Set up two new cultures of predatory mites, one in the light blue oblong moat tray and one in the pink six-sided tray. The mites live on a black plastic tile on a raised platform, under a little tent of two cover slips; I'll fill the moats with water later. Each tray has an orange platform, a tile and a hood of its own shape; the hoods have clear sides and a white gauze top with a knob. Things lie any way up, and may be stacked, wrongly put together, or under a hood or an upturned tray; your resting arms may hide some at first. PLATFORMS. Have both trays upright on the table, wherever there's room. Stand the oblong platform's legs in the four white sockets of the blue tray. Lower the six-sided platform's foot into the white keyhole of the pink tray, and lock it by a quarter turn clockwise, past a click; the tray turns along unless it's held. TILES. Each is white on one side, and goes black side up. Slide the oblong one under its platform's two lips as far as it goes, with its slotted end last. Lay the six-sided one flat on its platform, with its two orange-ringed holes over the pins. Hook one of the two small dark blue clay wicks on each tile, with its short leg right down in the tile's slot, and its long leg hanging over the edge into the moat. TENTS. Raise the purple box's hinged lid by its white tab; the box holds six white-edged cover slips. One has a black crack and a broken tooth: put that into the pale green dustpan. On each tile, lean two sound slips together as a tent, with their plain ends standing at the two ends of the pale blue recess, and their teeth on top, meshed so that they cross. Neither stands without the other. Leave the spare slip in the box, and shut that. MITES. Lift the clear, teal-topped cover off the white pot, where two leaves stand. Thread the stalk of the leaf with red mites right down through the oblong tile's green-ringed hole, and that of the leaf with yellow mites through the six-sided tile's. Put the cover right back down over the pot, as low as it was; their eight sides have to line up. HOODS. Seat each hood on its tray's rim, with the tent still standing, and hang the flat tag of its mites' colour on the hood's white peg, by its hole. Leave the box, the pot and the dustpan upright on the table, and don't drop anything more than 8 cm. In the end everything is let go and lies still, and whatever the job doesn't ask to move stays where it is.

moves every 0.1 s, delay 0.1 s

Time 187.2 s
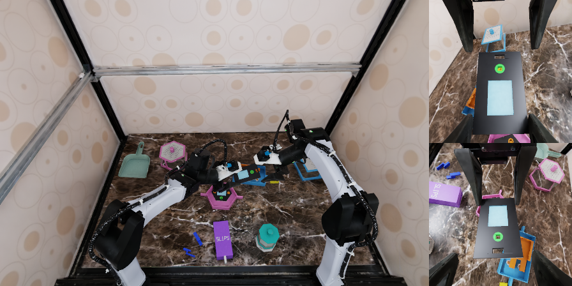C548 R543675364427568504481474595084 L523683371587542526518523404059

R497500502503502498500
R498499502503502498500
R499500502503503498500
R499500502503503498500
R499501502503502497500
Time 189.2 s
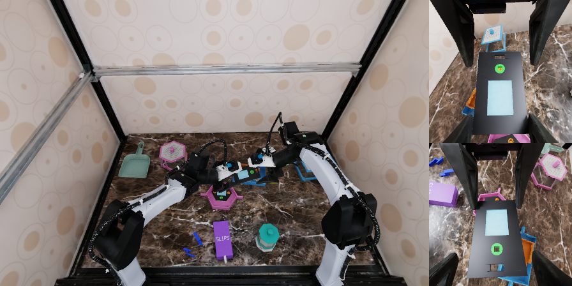C548 R540678365429570507482472594076 L523683371587542526518523404059

R499500501500500501460
R500500500500500501460
R500500500500500501460
R499500500500500501460
hold
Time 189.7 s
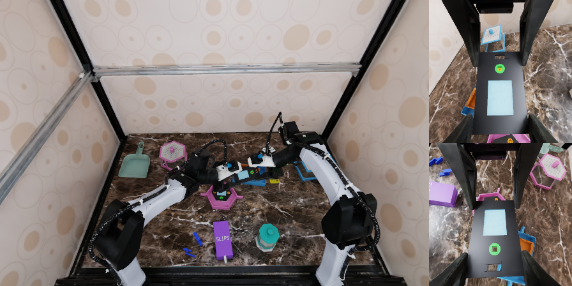C548 R540678365429570508483472594060 L523683370587542526518523404059

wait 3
L499499501500500501528
L500499501500500500528
L500499500500500500524
R500500498
R500500497
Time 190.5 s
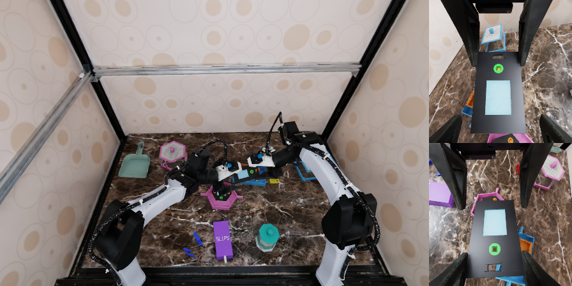C548 R539678366429570509483471594060 L522684371586543527518523404085

R500500497
R500500498
R501499498
R501499498
hold
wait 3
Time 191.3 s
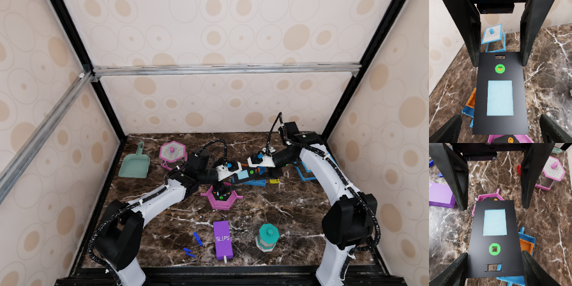C548 R539678365428569508483472594060 L522683371586543527518523404085

hold
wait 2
L498498499
L495496498
L491494496
L488493495
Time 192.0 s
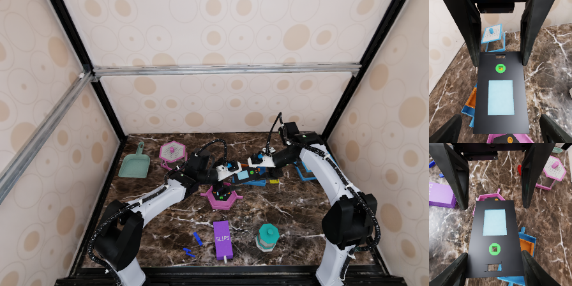C548 R539678365429570508483472595060 L522683370586543526518523404085

L477491492
L469492488
L463499487496497502500
L462506488494494503500
R507509509498502501490 L469513490493494504500
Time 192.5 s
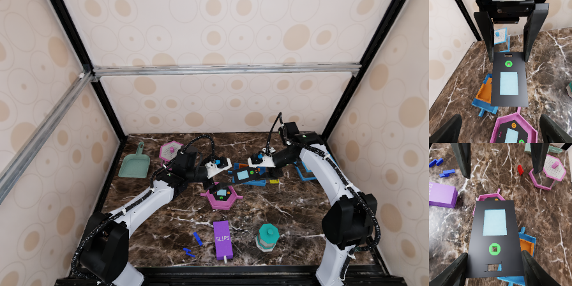C548 R539678365429570508483472594060 L512675369586540531522524406085

R514518517496504503490 L475517492492494504500
R515522519495504504490 L477518495492493504500
R514526520495504504490 L476519495493492504500
R509529518494502503490 L473517497493491504500
R507528516494502504490 L472516497493490504500
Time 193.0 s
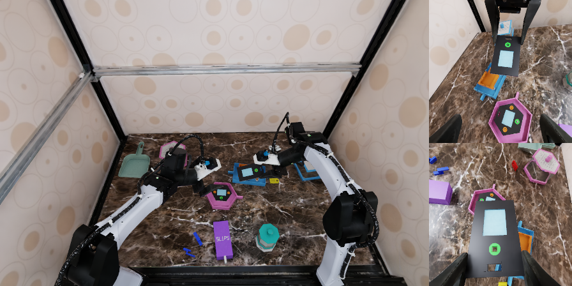C548 R545680369427567510488473596060 L502676367583544535529521406085

R508528517494502504490 L472516498492490503500
R511528519495503504490 L473517498492490503500
R511528519495503504490 L475518498492490503500
R510527518495502504490 L476518498492491504500
R508526517495502504490 L475517497492491504500
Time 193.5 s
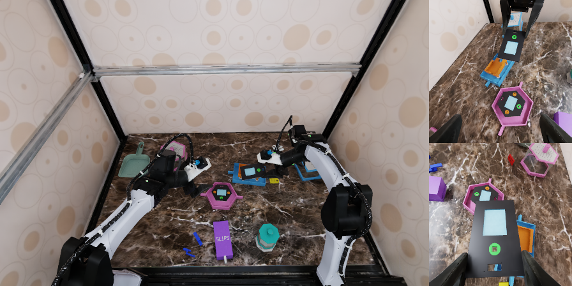C548 R549687374424564509493478597060 L492676367578547542538517409085

R508524517495502504490 L474517497492490504500
R509523518495502504490 L472518496492489504500
R510523518495503505490 L472519496492489503500
R511525518495503505490 L472519497492490503500
R511526516494503505490 L474518497492490503500
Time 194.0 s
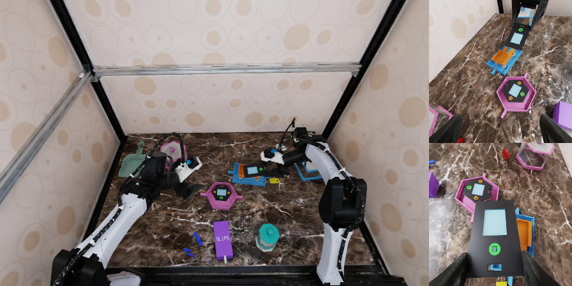C548 R553694379421561509498482598060 L482677366571551548549514414085

R510525517495503505490 L476518497492491503500
R509523516495502504490 L477518496492491503500
R509523515495502504490 L474518496491491503500
R509523515494502504490 L472519496491490503500
R511526514493503505490 L472518496491490503500
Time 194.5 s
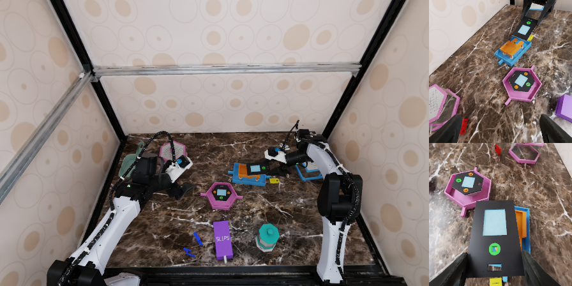C548 R557699385420558511502484599060 L474677366566554553556511418085

R512528513492503505490 L473517495491490504500
R512528512492503505490 L475517495491491503500
R511527511492503505490 L476517495492491503500
R509525510492503505490 L476515496493491503500
R508525509492503505490 L476514496493491503500
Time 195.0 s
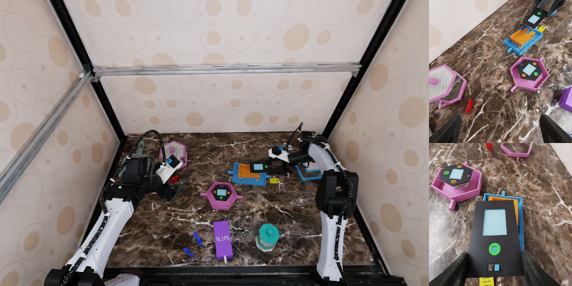C548 R562705391417555512506488599060 L464679365558558556565508424085

R512529512491504506490 L474515496492490503500
R516534516489505507490 L472515496492490503500
R512530511490504506490 L472514496492490503500
R507524503491502504490 L473511496493491503500
R500515495492501503490 L476510497494492503500
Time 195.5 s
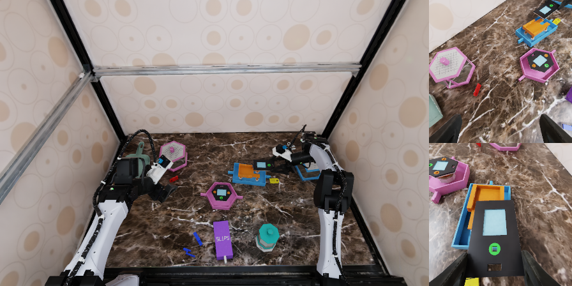C548 R568712397415552514512492599060 L454681364550563559573505432085

R498509496494500503490 L477508497494492503500
R497510496494500503490 L476506498495492503500
R497511496495500502490 L475505498495492503500
R498512496495500502490 L473505498495491503500
R498511497496500501490 L473506497494491504500
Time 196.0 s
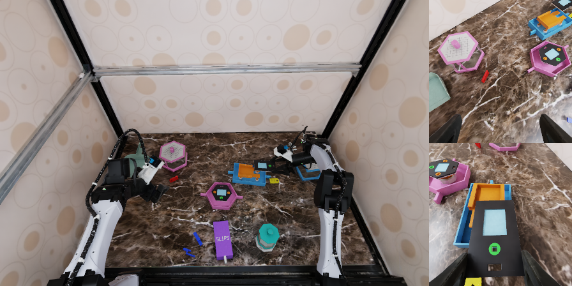C548 R568712397415550514513495599060 L445683363543567561580503440085

R498508497497500501490 L474507497494492504500
R499504498 L475507497494492504500
L475509497494493503500
L476510497494493503500
L478510498494493503500
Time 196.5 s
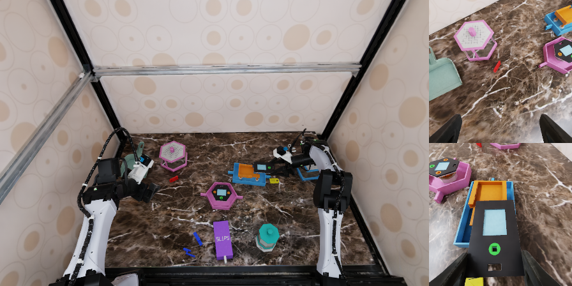C548 R568715396414549512513498599060 L436682362535570563586503449085

L481510499494494503500
L483510499494495502500
L484510500494496502500
L486511500494496502500
L487511500494496502500
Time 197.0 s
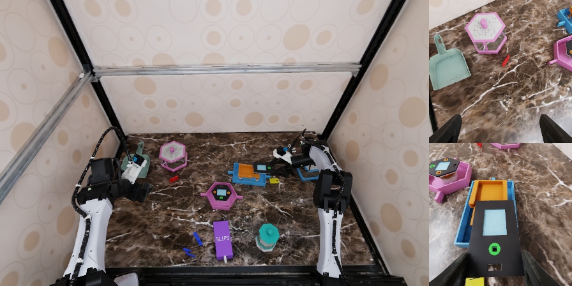C548 R568715396414549512513499599060 L430682362529572563589503455085

L487511499494496502500
L487510499495497501500
L490510500495498501500
L493510500495499501500
L496509501496500501500
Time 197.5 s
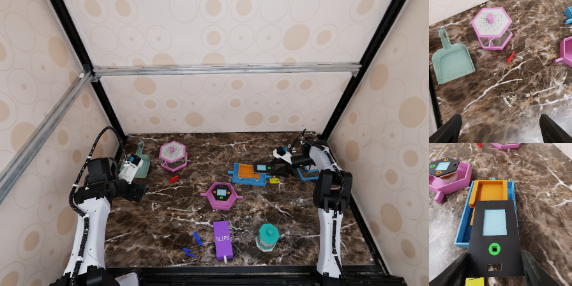C548 R568715396414549512513499599060 L426683361526573563591503459085

L496509501496500501500
L496509501496500501500
L496509501496499501500
L497508500497499501500
L498505499
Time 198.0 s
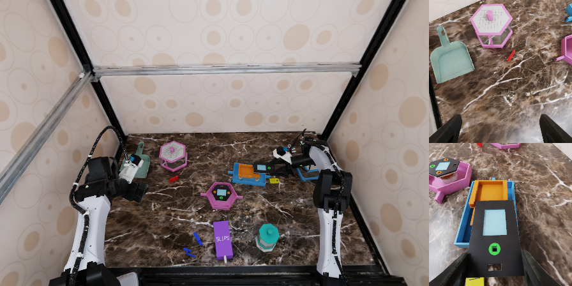C548 R567715396414549512513498599060 L426684362526575561591503459085

L499503499
L500503499
L500502499
L500502499
L500502499
L500502499
L500502499
L501502499
L501502499
L501502499
R500503497500501499490 L501502499
R500506494500502499490
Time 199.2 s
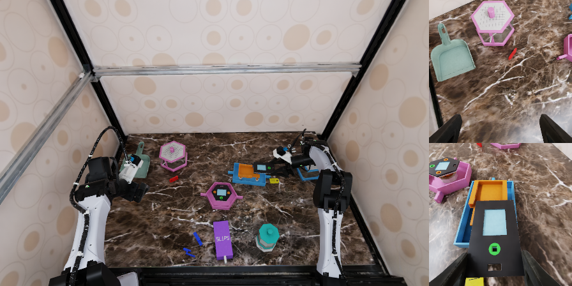C548 R567715396414549512513498599060 L425685362525576561591503459085

R500506494
R501499500503503499490
R501497503504503499490
R501498502503503499490
R501500501503503499490
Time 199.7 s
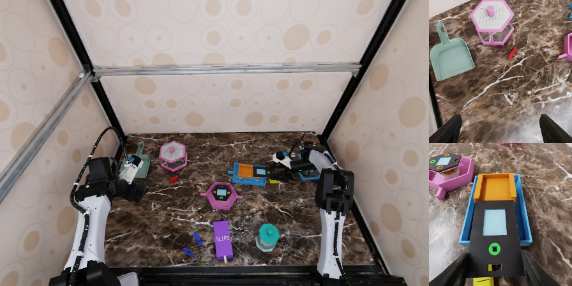C548 R567719392414550513515500599060 L425685361525576560591503459085

R501501500502503499490
R501501500502503499490
R502500502
R502500502
R502500503
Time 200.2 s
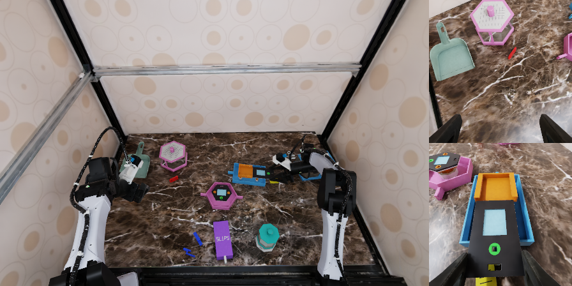C548 R566720392414549516517498599060 L425685361525576560591503459085

R502500502
R502500502
R502500501
R502500501
R502500501
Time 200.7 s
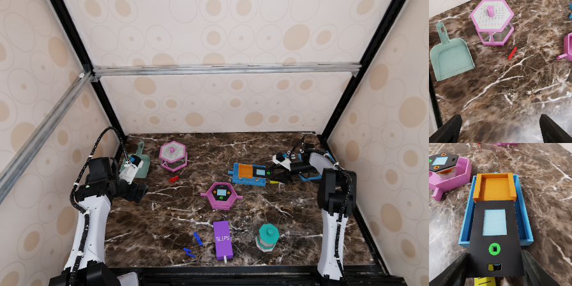C548 R566720392414549516518498598060 L425685361525576560591503459085

hold
hold
hold
hold
hold
